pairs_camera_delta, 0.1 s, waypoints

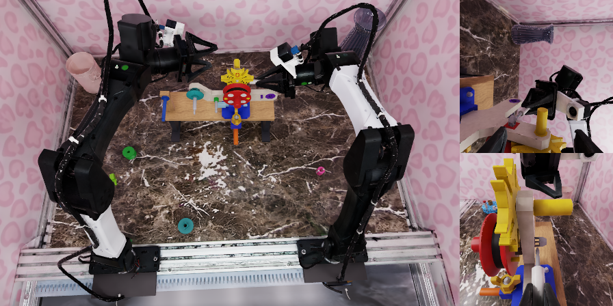R 83 -195 751, -97 9 24, 0 -93 36, 11. L -52 -246 702, 90 -22 37, 27 -38 -89, 60. Camera 879, 0 -34 -94

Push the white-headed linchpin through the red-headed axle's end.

R: position x=+0 y=+0 z=+0 rotation rx=+0.6 ry=+0.5 rz=-0.2 grip=-11 | L: position x=-1 y=+0 z=+0 rotation rx=+0.0 ry=+0.0 rz=-0.1 grip=+1
